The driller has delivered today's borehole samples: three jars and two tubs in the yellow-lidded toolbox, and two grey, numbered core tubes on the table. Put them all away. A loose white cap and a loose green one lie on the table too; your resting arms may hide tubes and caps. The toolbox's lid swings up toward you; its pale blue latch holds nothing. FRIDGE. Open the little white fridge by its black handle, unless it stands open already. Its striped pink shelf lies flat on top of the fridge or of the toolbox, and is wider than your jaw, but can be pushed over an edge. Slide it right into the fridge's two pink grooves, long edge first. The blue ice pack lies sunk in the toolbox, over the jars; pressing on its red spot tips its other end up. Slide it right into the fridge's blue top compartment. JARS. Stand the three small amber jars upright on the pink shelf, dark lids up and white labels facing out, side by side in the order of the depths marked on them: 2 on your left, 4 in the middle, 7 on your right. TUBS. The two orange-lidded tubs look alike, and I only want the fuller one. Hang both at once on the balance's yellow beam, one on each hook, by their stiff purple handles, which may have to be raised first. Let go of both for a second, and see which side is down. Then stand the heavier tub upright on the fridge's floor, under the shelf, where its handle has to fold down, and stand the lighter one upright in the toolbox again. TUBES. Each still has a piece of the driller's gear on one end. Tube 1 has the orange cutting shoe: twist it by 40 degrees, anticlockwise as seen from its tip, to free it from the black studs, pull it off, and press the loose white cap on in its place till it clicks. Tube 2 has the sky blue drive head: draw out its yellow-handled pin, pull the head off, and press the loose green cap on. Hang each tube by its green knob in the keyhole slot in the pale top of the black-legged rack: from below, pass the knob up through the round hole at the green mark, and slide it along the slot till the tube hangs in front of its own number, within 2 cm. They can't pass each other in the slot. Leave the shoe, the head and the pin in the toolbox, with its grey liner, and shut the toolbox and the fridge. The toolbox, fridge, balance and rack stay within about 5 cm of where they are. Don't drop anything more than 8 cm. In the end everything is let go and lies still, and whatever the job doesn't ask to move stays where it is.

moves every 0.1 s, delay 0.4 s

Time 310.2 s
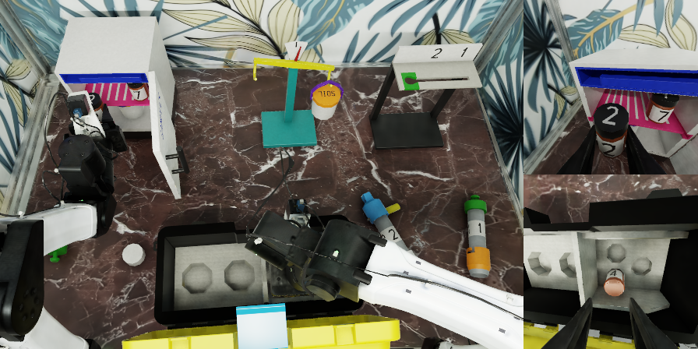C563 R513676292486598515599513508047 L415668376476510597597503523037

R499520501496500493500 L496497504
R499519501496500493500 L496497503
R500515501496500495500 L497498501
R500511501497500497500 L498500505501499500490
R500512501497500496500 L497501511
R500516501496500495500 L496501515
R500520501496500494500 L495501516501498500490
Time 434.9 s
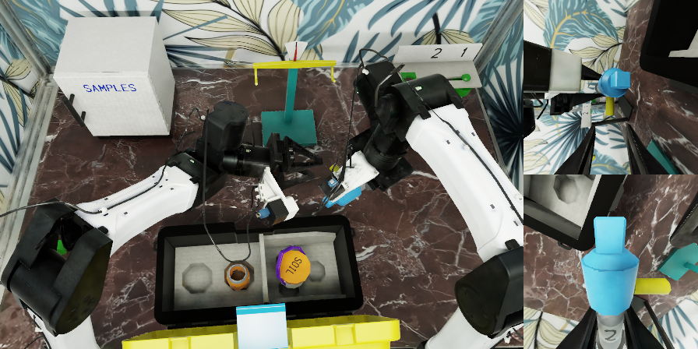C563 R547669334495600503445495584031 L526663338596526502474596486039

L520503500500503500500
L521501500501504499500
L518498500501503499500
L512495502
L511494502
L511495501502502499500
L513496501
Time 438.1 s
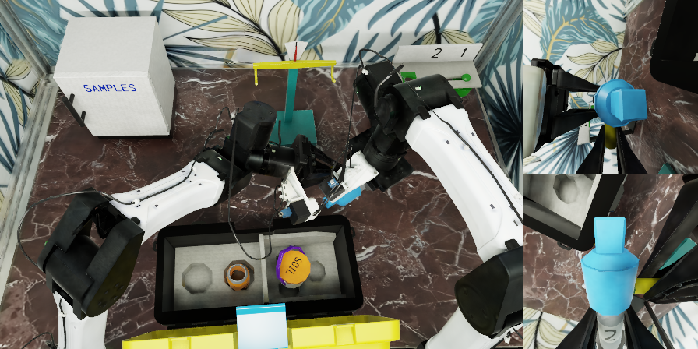C563 R547669334495600503445495584031 L537666338597526496474596488014

L487499520
L484499526
R502500498 L482499529
R503500495497499499490 L479499533
R504500493496498498490 L475499538499496501490
R505501491496498498490 L471499543499494501490
R505501490495498497490 L459496538495489503490
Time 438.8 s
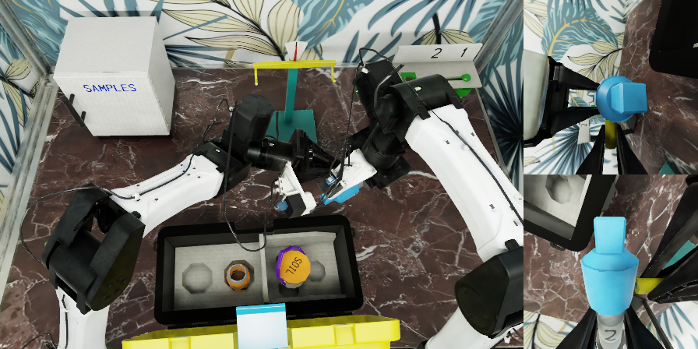C563 R546669336493600505447492584031 L536666340596525493474596489014

R506503488494498497490 L446492533491484504490
R507503487494498496490 L446492532491482505490
R510503488494499496490 L437490528487478507490
R517503490494500494490 L432487527484475508490
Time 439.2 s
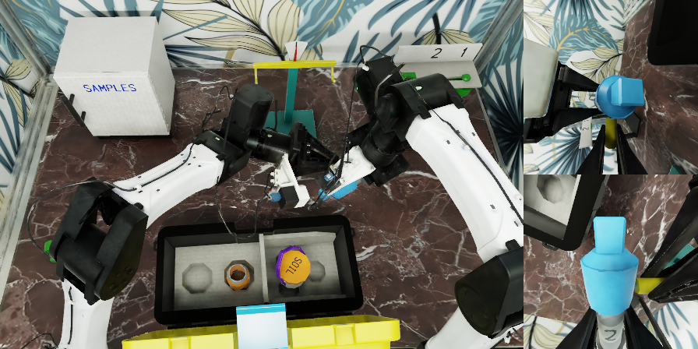C563 R545668338492599508448489584031 L535664342596524485475596491014

R522504491495501491490 L430486526483474508490
R530505494496502488490 L427486523479471509490
R539507496497505484490 L425489518475469510490
R547508497496507482490 L424490512473466511490
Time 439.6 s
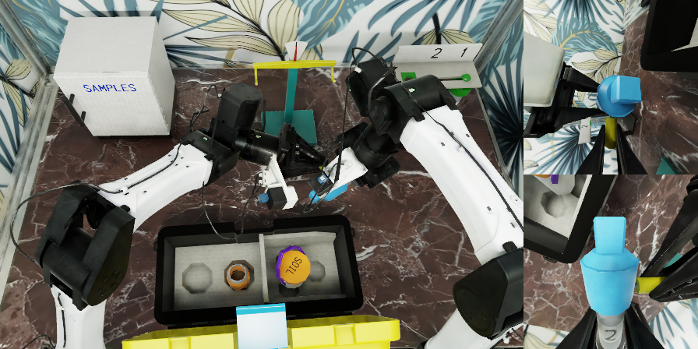C563 R540668336485599506445486582031 L529663340596525486473595487014

R555509500497509478490 L423491508471465511490
R564511504498512475490 L424493506470464511490
R573513508499515471490 L424496502469464511490
R581516512500518468490 L424500498468464512490
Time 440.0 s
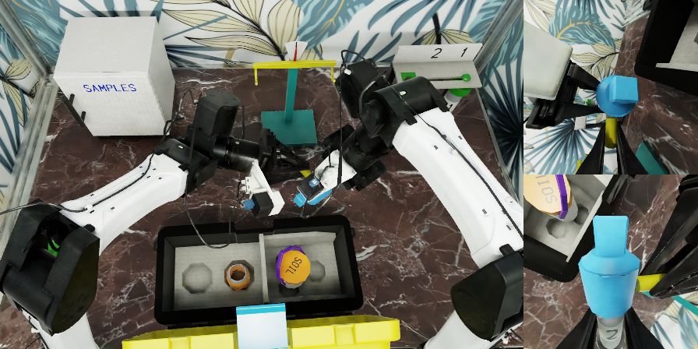C563 R530666333473596502440481577031 L520661336595530494469592474014

R589517516501521464490 L424503495467463513490
R596520520502524461490 L425508490467462513490
R603522524502527458490 L425512484466461514490
R610524527503529455490 L426518478464461515490
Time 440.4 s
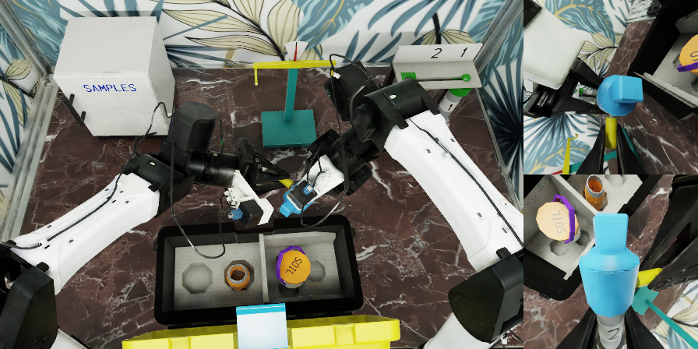C563 R522664329461592496434475571031 L511659330593537504469583455014

R616527532504531452490 L433520485468465514490
R622529535505533449490 L432527479466465515490
R625531538506534448490 L436528484469469515490
R626531539506534447490 L433534474466467517490
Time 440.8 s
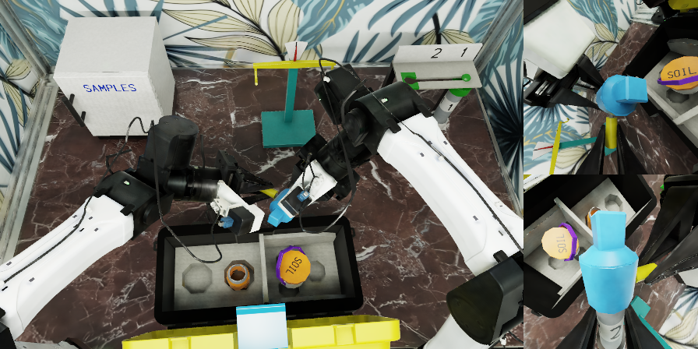C563 R515661325452587490431469565031 L504656324590542512474574438014

R627532540507534446490 L435534476469471516490
R628532541507534446490 L500500500500500500490
R627530545508536448490 L500500500500500500490
R629532547508536447490 L502503505
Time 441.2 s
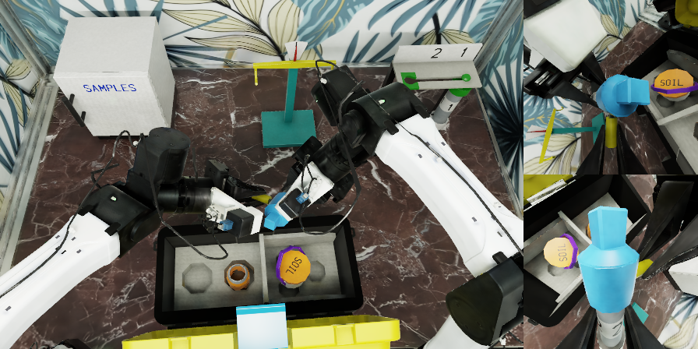C563 R513660323449585487430468564031 L501656321588545518481566427014

R619533545509533448490 L493501506496497503490
R611532544509531450490 L485500503495496503490
R609532544509530450490 L484500502495496504490
R608532543509530451490 L483500501496495504490
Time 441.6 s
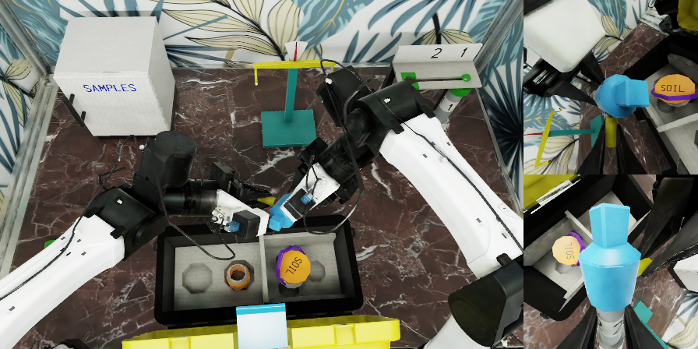C563 R517660322452587486431472566031 L505656320588543517481566428013

R607532543509530451490 L482500501496495504490
R607532543509530451490 L482500501496495504490
R607532543509530451490 L482500501496495504490
R607532543509530451490 L482500501496495504490
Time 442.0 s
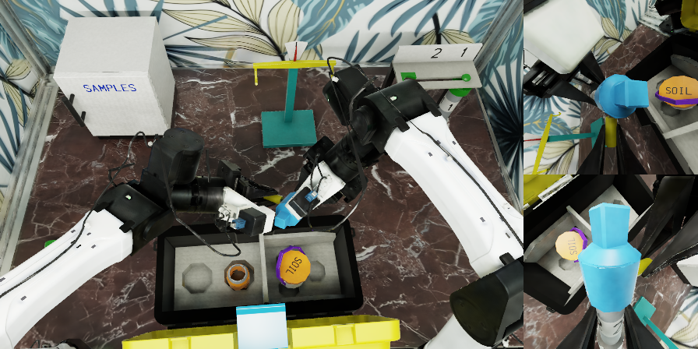C563 R518660323453587487431473568031 L506656321589543516481567428013

R607532543509530451490 L482500501496495504490
R607532543509530451490 L482500501496495504490
R607532543509529451490 L482500501496495504490
R607532543509529451490 L482500501496495504490
R607532543509529451490 L482500501496495504490
R607532543509529451490 L482500501496495504490
R607532543509529451490 L482500501496495504490
R607532543509529451490 L482500501495495504490
R607532543509529451490 L482500501496495504490
R607532543509529451490 L482500501496495504490
R607532543509529451490 L482500501496495503490
R500500500500500500490 L500500500500500500490
hold
R504502503
R505502505501503498490 L498500501
R503501506501503499490 L498499502
R503501507501503499490 L498499502
R502501507502503499490 L498499502
R502501507502503499490 L498498502
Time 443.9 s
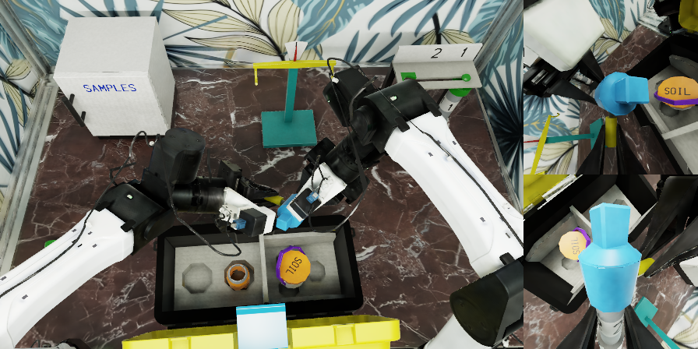C563 R519660322455588486430475567031 L507657321589543515480566427013

R504501505501503499490 L497501504501498501490
R505501502500503498490 L495503506500496502490
R507501499499502497490 L492505509500495503490
R509501497498502497490 L489508512500493504490
R509501497498502497490 L486508513500492504490
R509501497498502497490 L484509514500492504490
R509501497498502497490 L482510515499491504490
R509501496497502496490 L479510516499490504490
R510501495497502496490 L478511516499490504490
R510501495497502496490 L476512517499489504490
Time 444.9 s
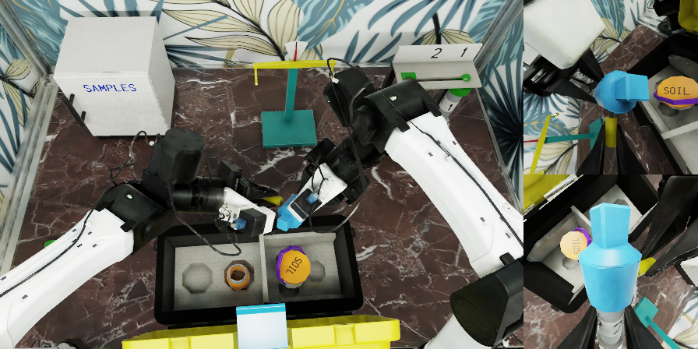C563 R519660322455588486430475567031 L506657321589544515480566427013

R507501495497501497490 L476511517500489504490
R507501495498501497490 L474511518500488505490
R507501495498501497490 L473511518500488505490
R499499495 L481505513501491503490
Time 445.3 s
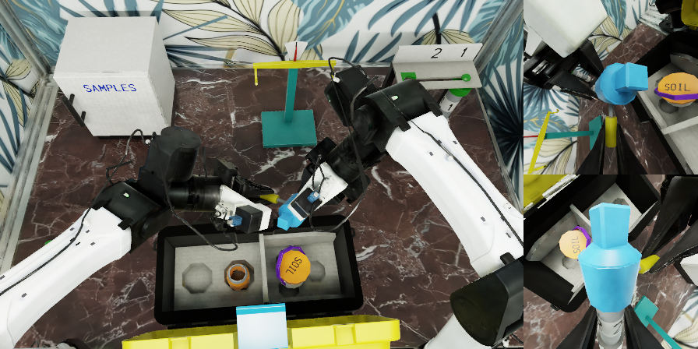C563 R520660322455588486431475568031 L505658322589544516481565426013

R489497498500498504490 L492501502501496501490
R486497503502499506490 L494501499
R486497505502499506490 L492500499
R485497507503499507490 L491500499500498499490
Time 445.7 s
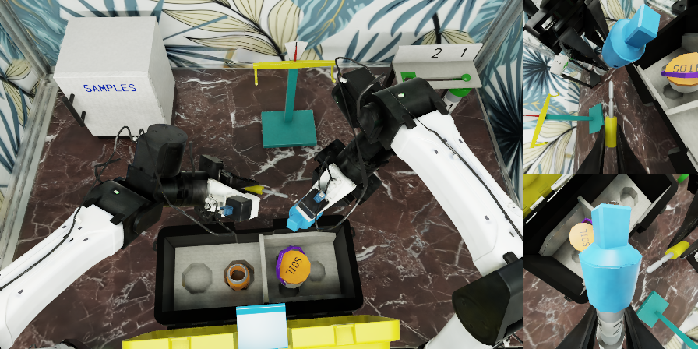C563 R525662321462591485431483571031 L498661328584547525487563424013

R485497508504499507490 L491499498
R488498508503499506490 L495498496
R489498506502499505490 L498497496
R491499504501500504490 L500497495
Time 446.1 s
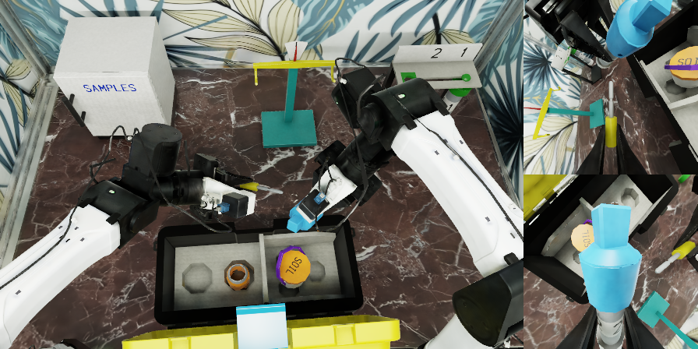C563 R525661321461591485431482570031 L495662330583548527489563423013

R491499504501500503490 L501498495501502498490
R492499504501499503490 L501497495501502498490
R492499504501499503490 L501497494501502498490
R493499504501499503490 L501496496501502498490
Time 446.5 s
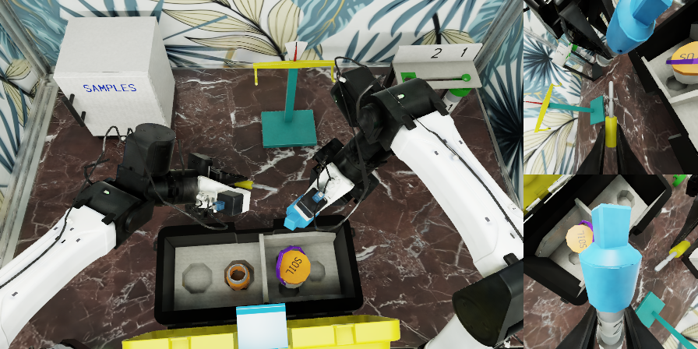C563 R524661322459590486432480570031 L493662330583548529490563423013

R494499504 L501496497
R496500503 L501497499
R498501503
R499502502
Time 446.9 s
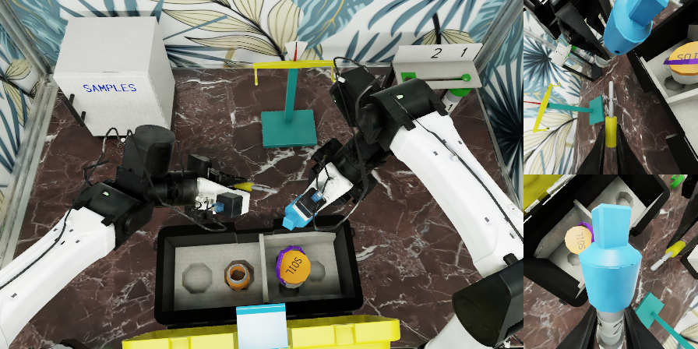C563 R523661322458590486432479570031 L493662330583548528490563423013

R500502501
hold
hold
hold
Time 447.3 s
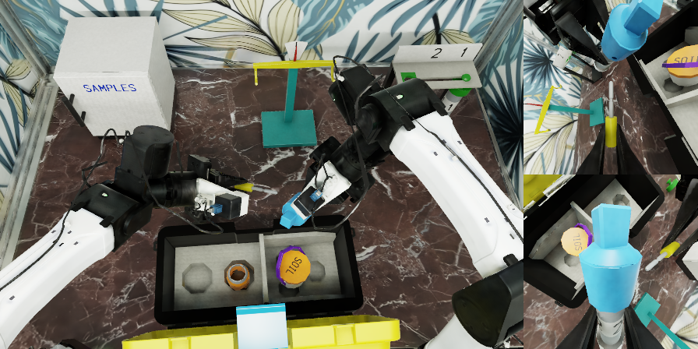C563 R522660323456589487432476569031 L493661329584547528490563423013

hold
L489503491497496501490
L477505482493492501490
L469507474488487502490
L466508472484484503490
L477511481485487504490
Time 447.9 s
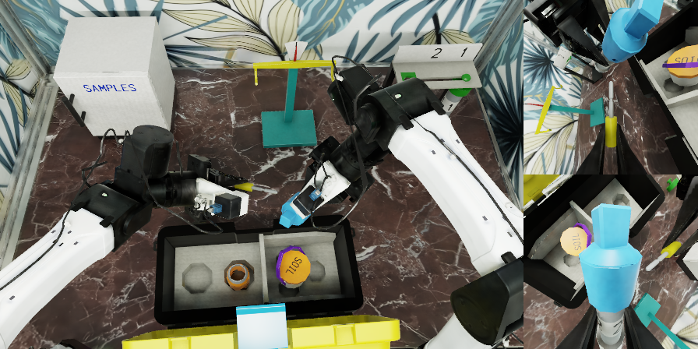C563 R521661323456589487432477569031 L493661329584547528490563423013

L483515483483485505490
L487518484480483506490
L489518480478480506490
L492515478478479506490
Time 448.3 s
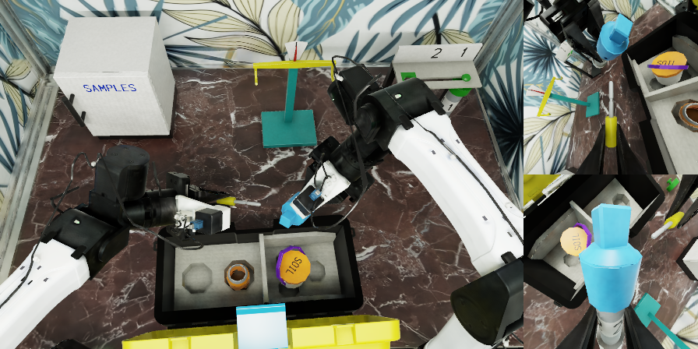C563 R521661323456589487432477569031 L485660321582547533498559419013

L492517478477478506490
L491521478476477507490
L490524477475477507490
L490526476476477507490
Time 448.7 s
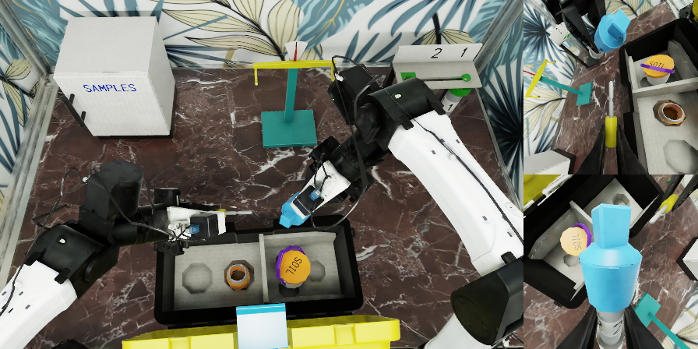C563 R521661323456589487432477569031 L482661315576554536509547412013

L489532480477479509490
L489538484478481510490
L490531492484486509490
L492523497490490508490
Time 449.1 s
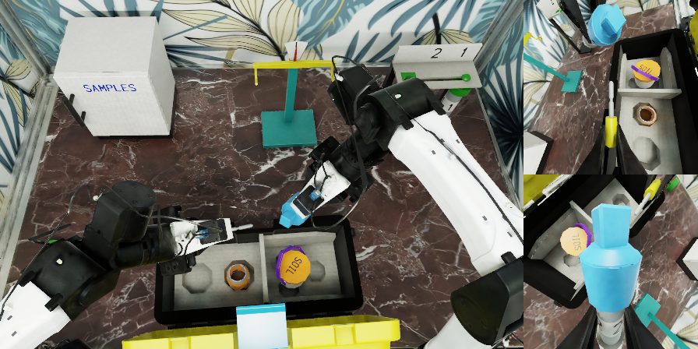C563 R521661323456589487432477569031 L482664307569563536522529407013

L494513500495494506490
L496509500497496504490
L497518500495497507490
L497528500492498510490
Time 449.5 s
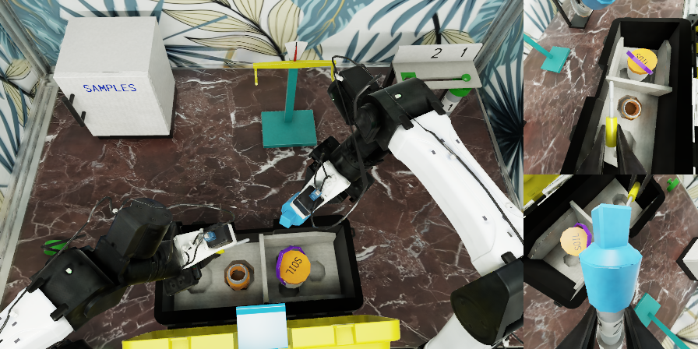C563 R521661323456589487432477569031 L480671302560573533534513407013

L497534499490498511490
L496532499490499510490
L497526498492499509490
L497518499495499507490
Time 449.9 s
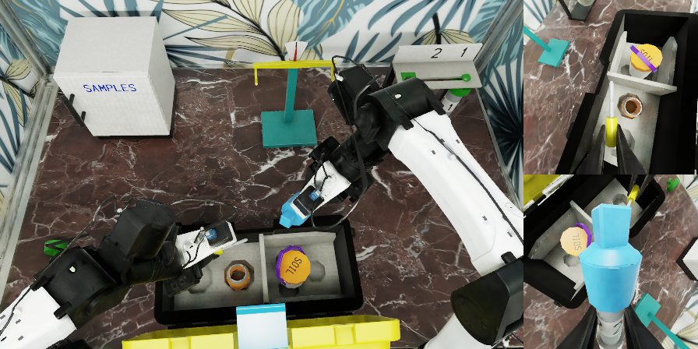C563 R521661323456589487432477569031 L480674302557575532537511408013

L497515498496500506490
L497513499496500505490
L498515499496500506490
L498515498496500506490
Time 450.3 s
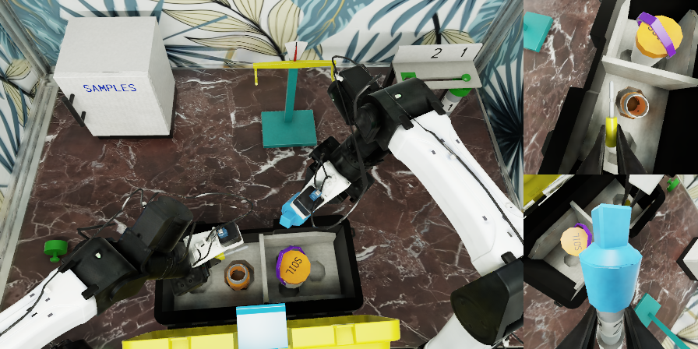C563 R521661323456589487432477569031 L480683302551583525537505407013

L498514498496500505490
L498513499496500505490
L498512499496500505490
L498509499497500504490
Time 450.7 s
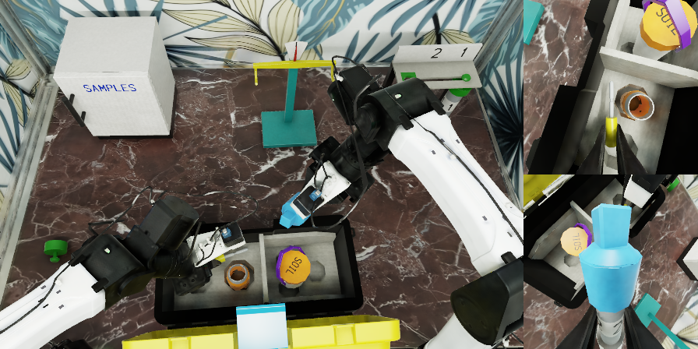C563 R521661323456589487432477569031 L479686302548585522537503407013

L498505499499500503490
L499503500
L498503500
L498503500
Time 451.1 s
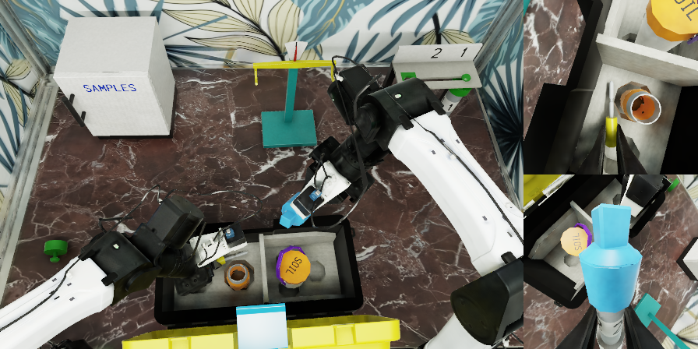C563 R521661323456589487432477569031 L479689301545587519537501407013

L499503500
L499502499
hold
hold
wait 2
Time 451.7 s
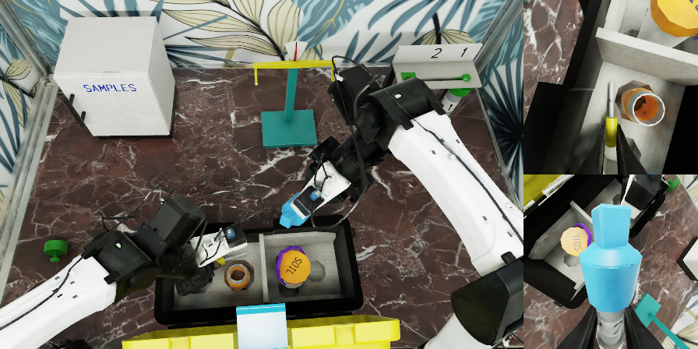C563 R521661323456589487432477569031 L479690302544588518537501407013

R500499507503504503490 L499500499499500500514
R501497513506507506490 L499500499499500500510
R501495521511511511490 L500500500499500500508
R502490527515515515490 L501499501
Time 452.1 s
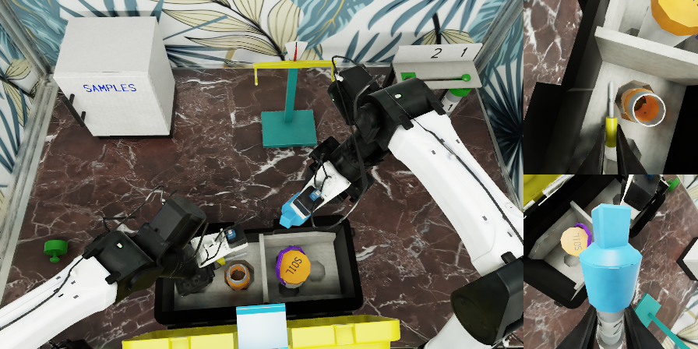C563 R521661323456589487432477569031 L479690302543588519537502407013

R500483531519517518490 L502485503504500495500
R497478535521517520490 L503471503508500492500
R495479534520515520490 L503457503506500493500
R494480533518514519490 L504449503502499496500
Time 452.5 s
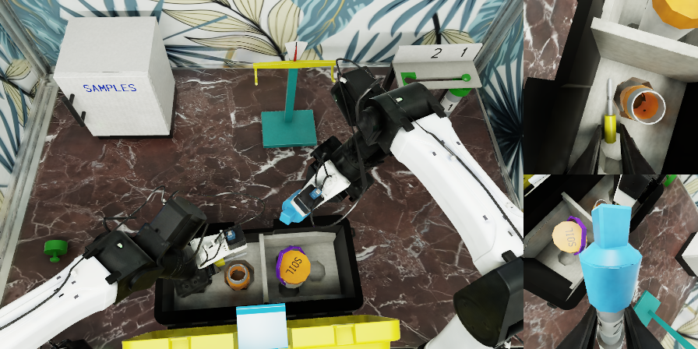C563 R522663326454588492436473572031 L478691301542589517537501407024

R494480531517513518490 L503450503497499500500
R494477531519514518490 L503458504492494499500
R495474533520515519490 L503467505487489497500
R495472528518513517490 L502481503487489496500
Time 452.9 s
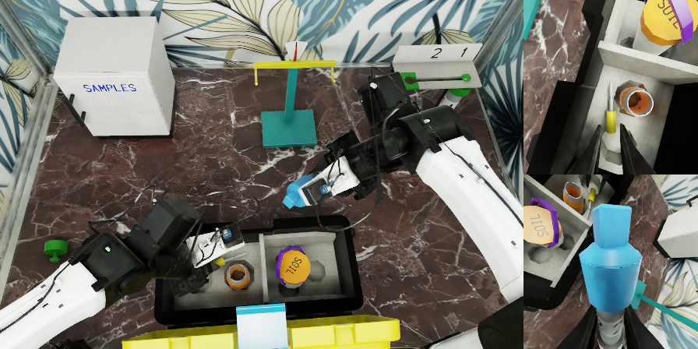C563 R524662332443581512452456576031 L479683302546586522537504407024

R495469531520514517490 L504481507488486493500
R495468532522516518490 L507478511488483490500
R496467532524518519490 L512471518488481487500
R496464534525521519490 L514467523488480484500
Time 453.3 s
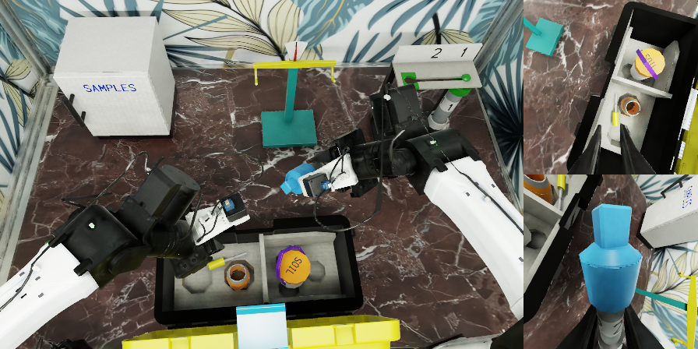C563 R524663338437573528468443576031 L482667306548585522542500409024

R496458535527522519490 L514468526487480483500
R495454534528523520490 L513469527486480483500
R494451531529523520490 L512470530486482483500
R496449530529523520490 L512470532485484483500
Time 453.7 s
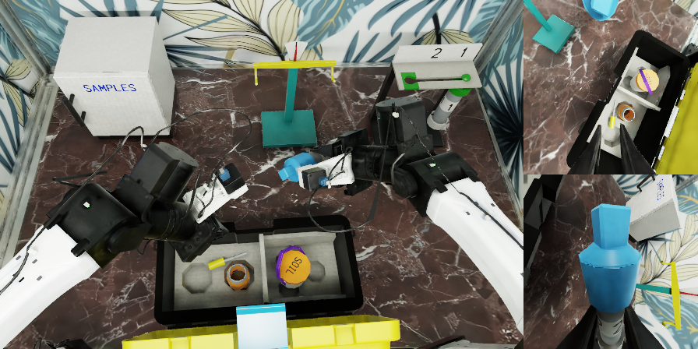C563 R524663344435562544485433573031 L484659310551583522556487418024

R498449525526519517490 L508479523488489486500
R500447523526519517490 L508479523488490486500
R501448522526520518490 L508479524487490485500
R501454518523518517490 L507479524490492487500
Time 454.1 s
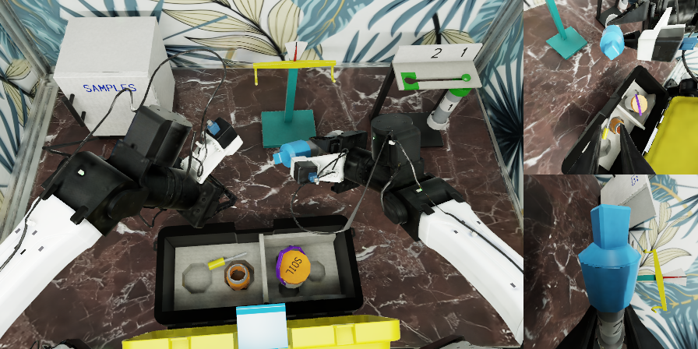C563 R523662350439548564505423563031 L488650320559577524568469433024

R502456518523519518490 L507478527489491486500
R503457519524521519490 L508476527487490485500
R504460515521518516490 L507480522489492488500
R505458514522519518490 L506481520488491488500
